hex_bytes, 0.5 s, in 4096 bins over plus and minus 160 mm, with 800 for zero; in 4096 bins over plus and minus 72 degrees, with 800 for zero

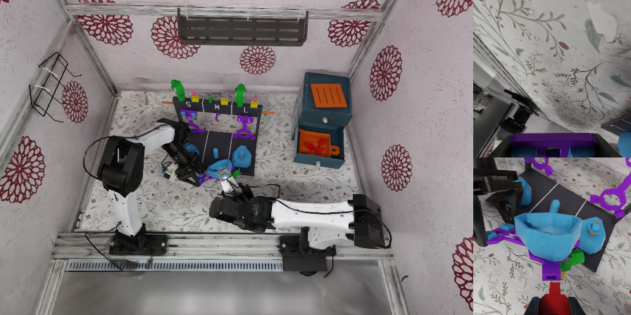R -6 787 313, -24 60 76, 89 -18 42, 23. L -129 883 387, 55 70 -46, 17 45 88, 64. Camera 972, 1 88 48, 100 -2 0

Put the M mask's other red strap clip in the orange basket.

8457C975581C811809FFF8018027FE8077F9801C24
